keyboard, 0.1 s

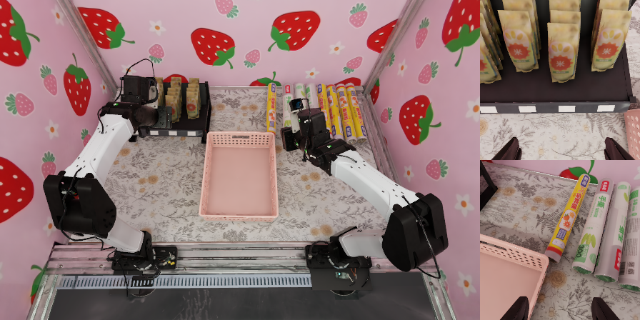R 159 697 529, -20 60 78, 96 -1 26, 54. L -277 679 575, 3 78 62, 100 0 -5, 70. Camera 889, -1 86 51, 100 1 0

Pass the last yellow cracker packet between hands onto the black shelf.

R> x1 L> a1 f5 s12 i4
